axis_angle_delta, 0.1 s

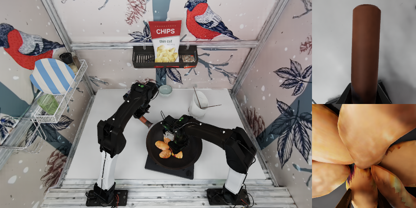R 214 -60 76, -12 5 -99, 62 -78 -11, 33. L 390 162 182, 19 29 -94, 80 -60 -2, 31. Camera -119 51 884, 64 0 -77, -1 -100 -1

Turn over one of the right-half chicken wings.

right position: 0.0 0.0 1.6; rotation: -0.49 0.85 0.19 1.7; gripper: 2.6
left position: 0.0 0.0 0.0; gripper: 2.5
